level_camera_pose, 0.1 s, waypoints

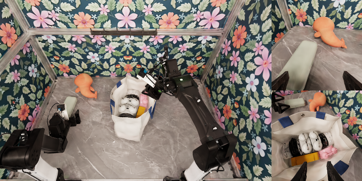R 50 596 499, -60 69 41, 47 -12 88, 35. L -392 806 499, -10 29 95, 99 0 11, 92. Camera 900, 0 77 64, 100 0 0
R512649375440569541547488588035 L402702375490529595599500511092

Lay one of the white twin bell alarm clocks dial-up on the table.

R496656375439578517518493598030
